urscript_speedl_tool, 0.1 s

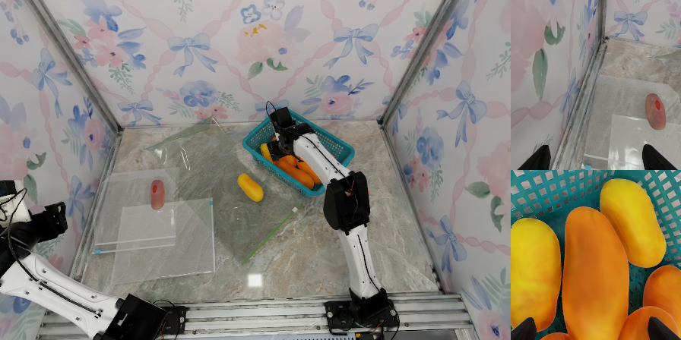R 106 821 634, 3 86 50, 93 -21 30, 81. L -504 600 281, -23 54 81, 96 -1 28, 74. Camera 918, -1 84 55, 100 1 0

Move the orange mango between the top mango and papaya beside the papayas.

speedl(in_tool([0.002, -0.005, 0.128, 0.03, -0.01, 0.01]), a=5) # right
rq_move(34) # right
speedl(in_tool([0.000, 0.000, 0.000, 0.00, 0.00, 0.00]), a=5) # left
rq_move(50) # left
